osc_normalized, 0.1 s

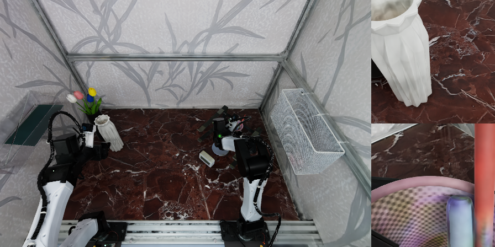R 500 -330 85, 66 -61 -43, -67 -74 2, 84. L 298 322 238, 81 -6 -58, -8 -100 0, 75. Camera -119 -54 885, 64 0 -77, 0 -100 0

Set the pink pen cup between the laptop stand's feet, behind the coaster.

[0.000, 0.000, -0.003, -0.007, -0.001, 0.002, 0.08, 0.000, 0.000, 0.000, 0.000, 0.000, 0.000, -0.60]
